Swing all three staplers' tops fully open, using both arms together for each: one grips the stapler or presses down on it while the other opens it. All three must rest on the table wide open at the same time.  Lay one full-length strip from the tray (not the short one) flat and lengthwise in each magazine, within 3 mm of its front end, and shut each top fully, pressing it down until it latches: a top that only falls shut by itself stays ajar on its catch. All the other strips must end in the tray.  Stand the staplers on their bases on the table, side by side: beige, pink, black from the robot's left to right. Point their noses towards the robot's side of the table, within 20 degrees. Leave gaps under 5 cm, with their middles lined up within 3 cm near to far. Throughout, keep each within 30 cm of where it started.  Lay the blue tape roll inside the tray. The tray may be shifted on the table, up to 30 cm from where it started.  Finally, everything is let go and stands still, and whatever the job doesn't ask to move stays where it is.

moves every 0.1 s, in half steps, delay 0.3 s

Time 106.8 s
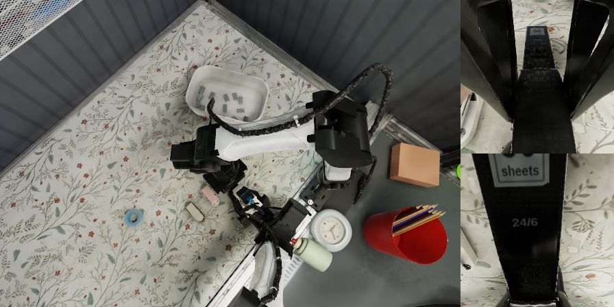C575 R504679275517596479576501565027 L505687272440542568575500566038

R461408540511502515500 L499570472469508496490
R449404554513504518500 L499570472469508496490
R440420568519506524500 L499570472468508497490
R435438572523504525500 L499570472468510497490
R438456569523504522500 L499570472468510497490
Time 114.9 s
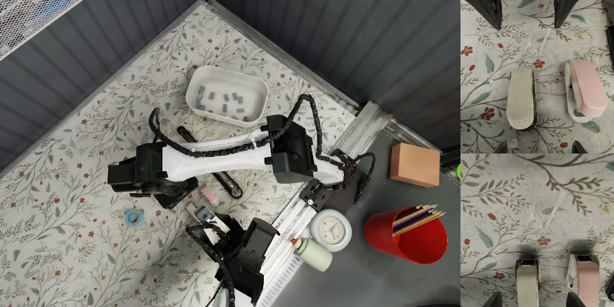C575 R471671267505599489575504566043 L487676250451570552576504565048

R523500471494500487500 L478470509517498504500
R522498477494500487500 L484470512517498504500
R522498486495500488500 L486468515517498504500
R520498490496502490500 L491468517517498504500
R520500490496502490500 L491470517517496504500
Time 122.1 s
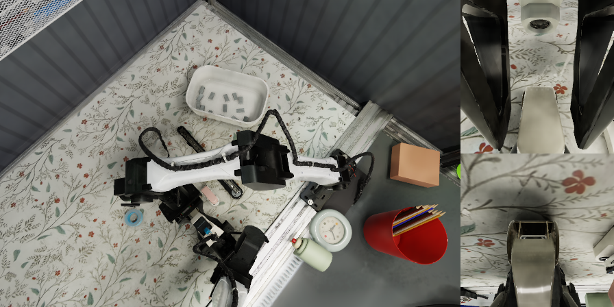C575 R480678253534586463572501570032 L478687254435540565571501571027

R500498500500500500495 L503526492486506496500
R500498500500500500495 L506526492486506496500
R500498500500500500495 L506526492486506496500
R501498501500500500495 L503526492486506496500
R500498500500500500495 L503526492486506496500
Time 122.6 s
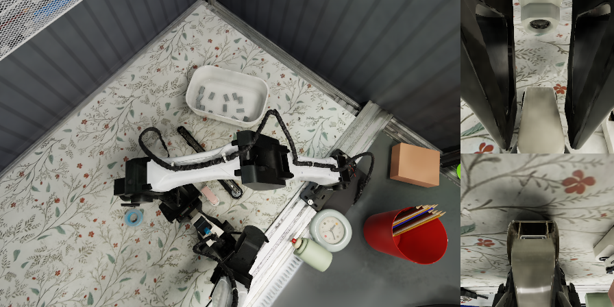C575 R480678253534586463572501570025 L478687254435540565571501571027

R500498500500500500495 L503526492486506496490
R503498500500500500495 L506526492486506496490
R501498501500500500495 L506526492486506496504
R501498501500500500495 L503526492486506496500
R499490501500500503509 L503526492486506496500
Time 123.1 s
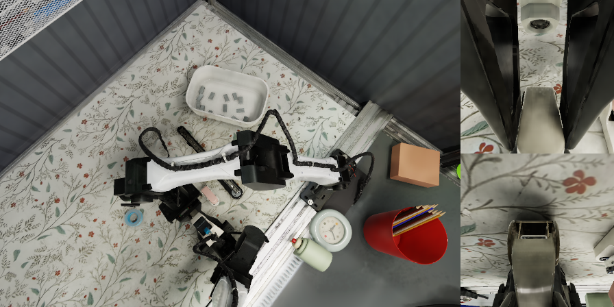C575 R480678253534586463572501570021 L478687254435540565571501571027

R496484501503502506500 L503526492486506496490
R490478507505502509500 L505526490486506496490
R484472512509502513500 L505526490486506496504
R475466523512502516500 L503526492486506496500
R466460531515502519500 L503526492486506496500
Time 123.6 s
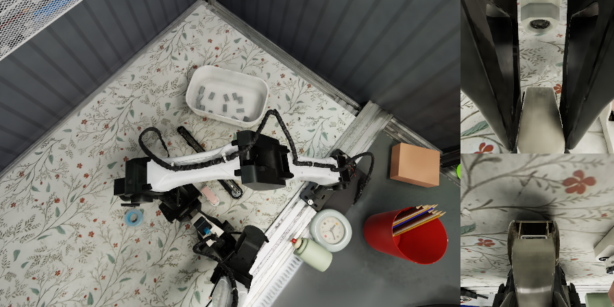C575 R480678253534586463572501570021 L478687254435540565571501571027

R456458537517502525500 L503526492486506496490
R451464544520504528500 L505526490487506498490
R450476543520504528500 L505526490487506498504
R447484545520504528500 L505526490486506496500
R442488549521502529500 L505526490486506496500
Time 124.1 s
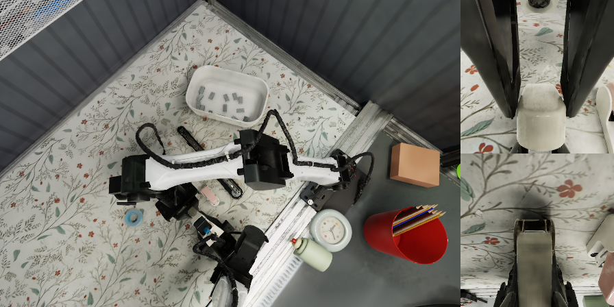C575 R477675256531590468571501570022 L478687254435540565571501571027

R439494552522504531500 L505526490486506496500
R442496547520504528500 L505526490486506496500
R441502548520504528500 L505526490486506496500
R438506551521504529500 L505526490486506496500
R439508549520504528500 L505526490486506496500
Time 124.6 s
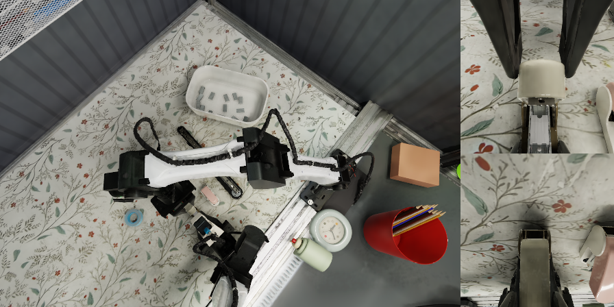C575 R474673259526593473571501570021 L478687254435540565571501571027

R438510551521504529500 L505526490486506496500
R435514553522504531500 L505526490486506496500
R436516552521504529500 L505526490487506498500
R435518553522504531500 L505526490486506496500
R433520555522504531500 L505526490486506496500
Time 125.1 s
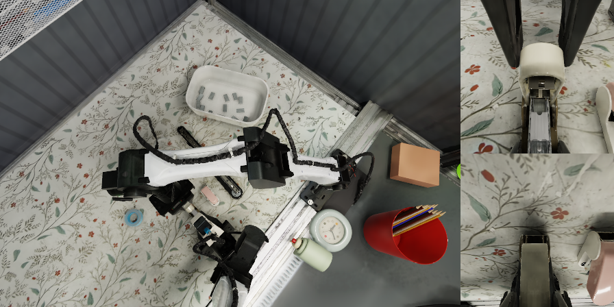C575 R473673260524594475571501571021 L478687254435540565571501571027

R433522555522504531500 L505526490486506496500
R435524553522504531500 L505526490486506496500
R438524551521504529500 L505526490486506496500
R441522545521504527500 L505526490486506496500
R448516538519504524500 L505526490487506498500
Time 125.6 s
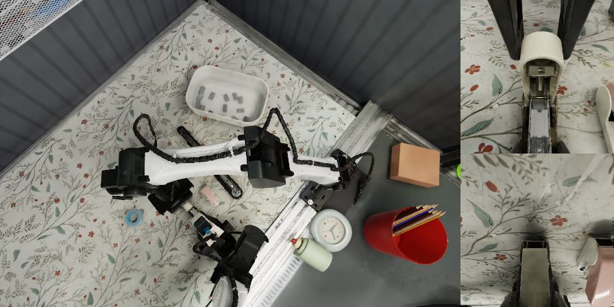C575 R472674261522595476571501570021 L478687254435540565571501571027

R453514534516504523500 L505526490487506498500
R454512533514504522500 L503526489487506498500
R454512533514504522500 L503526489487506498500
R455512530515502519500 L503526489487506498500
R457510528512502519500 L503526489486506496500
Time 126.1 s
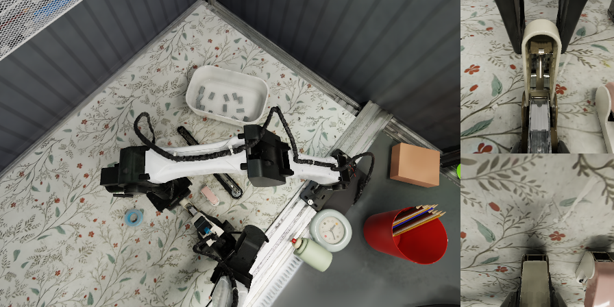C575 R470675263518596479571502570021 L478687254435540565571501571027

R462508523510502518500 L503526489486506496500
R462508521509502516500 L503526489486506496500
R465506518508502515500 L503526489486506496500
R471504515506502513500 L503526489486506496500
R475502511504502510500 L502526487487506498500
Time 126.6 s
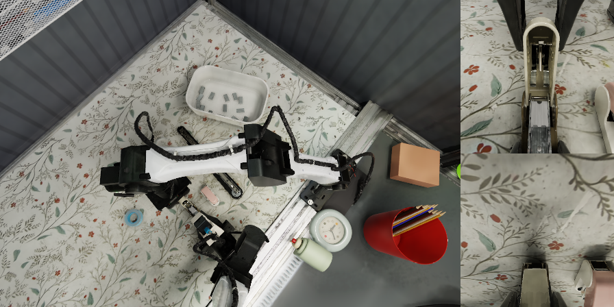C575 R469676265516597482571501570022 L478687254435540565571501571027

R477502507501502510500 L502526487486506499500
R480500505500502508500 L502526485486506499490
R481498503498502507500 L502526485486506499490
R483498499498502507500 L502526485486506499504
R485496498497500506500 L502526485486506499500
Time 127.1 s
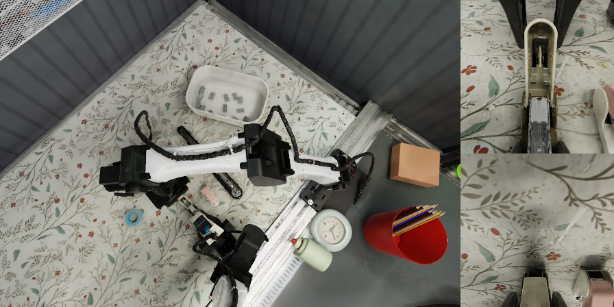C575 R467677267514598486571500570022 L479687255436540565571500570027

R488496495495500507500 L501526483483506499500
R489494494494500505500 L501526483483506499490
R490494492494500505500 L501526483486506499490
R490494492494498505500 L501526483486506499504
R496496496497500503500 L502512490492504500500
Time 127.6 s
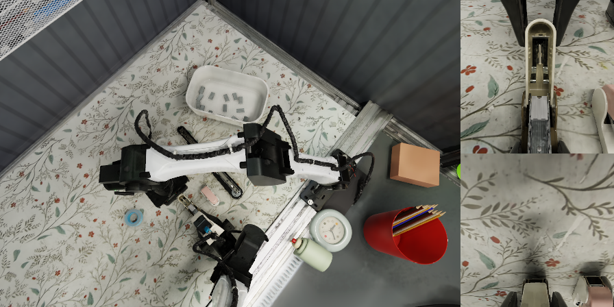C575 R466677268513598487572500569022 L479687255436540565571500570027

R501500499500500500500 L502500496499500499500
R501500499500500500527 L502500496499500499521
R500500497500500500527 L502502496499502499521
R509498486494498497516 L500502494499502499515
R519496461488494492500 L497502494
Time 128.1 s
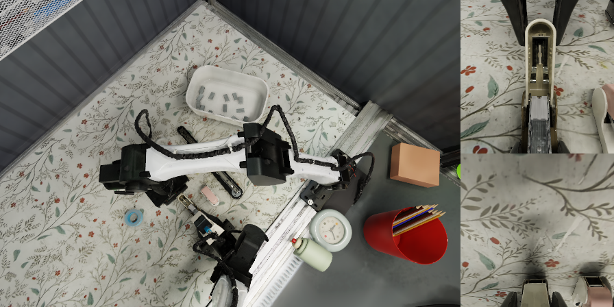C575 R465677270510599490573500569032 L479687255436540565571500570033

R522496450486492491500 L496502493
R524494446483492491500 L496502493
R524494452483494491500 L497502494
R522496456486494491500 L497502494
R516474467488496492500 L500478492497500497500
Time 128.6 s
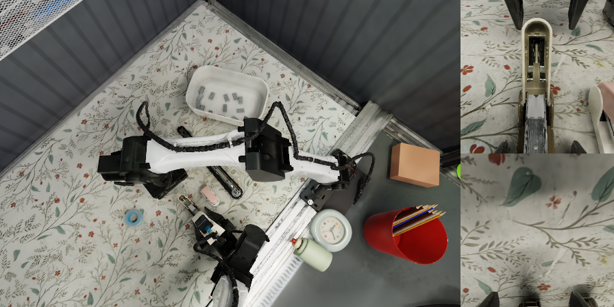C575 R463678275507600494574498567047 L479687255436540566572500570047

R510452478492498497500 L503452489494500497500
R505438485 L506434486489500488500
R509442486499500501500 L509420489487498482500
R518464487 L510426496488496478500
R518478490500500497500 L506442495487496482500
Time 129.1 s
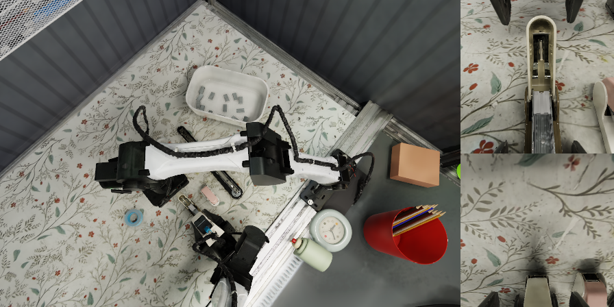C575 R464671269508599489573502569047 L479685252438546563573504569047

R509480495 L502464490488496487500
R506478497500500503500 L498468491489496488500
R503476500 L497462500495494488500
R501478499501500507500 L498452507501494489500
R499478499501502507500 L499448511502494487500
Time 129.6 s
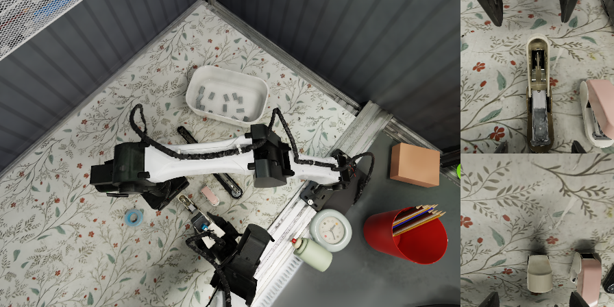C575 R466668267511599489572500570047 L482678250444559558574504568047

R499478499500502506500 L499454511506496489500
R496484498500502506500 L499458514509496492500
R496486501 L498462515513496496500
R496486501 L499462520514496498500
R496486501 L499460523517494498500
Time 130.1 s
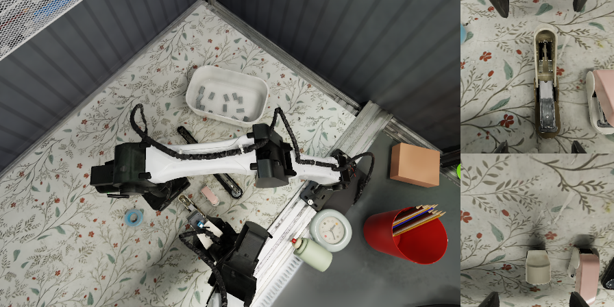C575 R467667267511599489572500570047 L482677248447568551573506568047

R496490501 L499458525519494497500
R496496501 L499462523517494498500
L495472515513496499500
L494484508508498503500
L494492505506498503500
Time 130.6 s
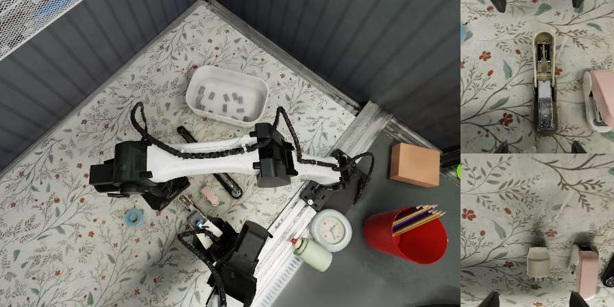C575 R467665267509599489572501569047 L483674249448568553573502568047

L497496503
hold
hold
hold
hold
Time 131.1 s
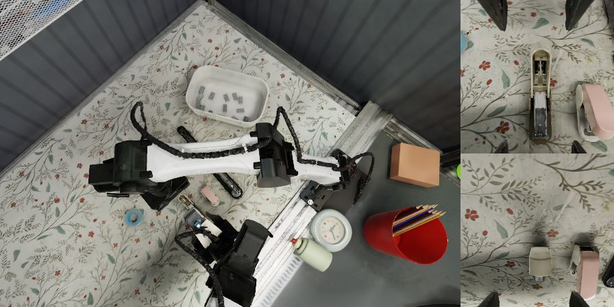C575 R467665266508599489572502569047 L482672250447565555572500569047

L500504497
L500504497
L500504497
L500504497
L500504497
L500504497
L500504497
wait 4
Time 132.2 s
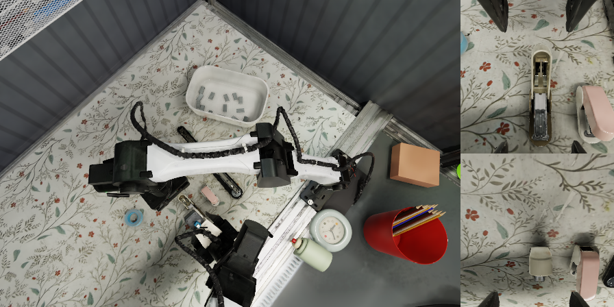C575 R467665266508599489572502569047 L482672250447565555572500570047

R528500510499502499493 L515502516
R554496521496504496493 L527502530500504500500
R572488526496504496495 L535502541
R554484527496504504500 L540502545
R539494522494504508500 L537500542500504500500
R530512516494502505500 L531500534
R525520510 L524502527499504501500
R518518508 L522502521
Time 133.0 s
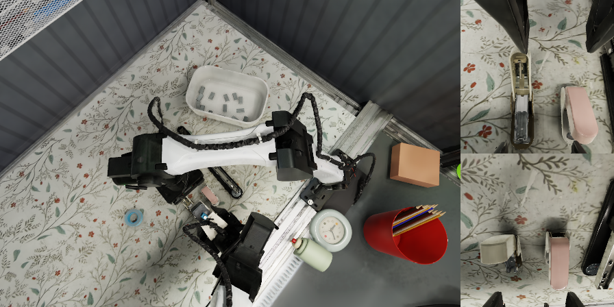C575 R478664270512599488574499567042 L487672256448565556573500568047

R511508506 L516504515
R507504505 L515502514
R507504505497500503500 L515502514
R512510505 L516502515
R512512505 L516504515
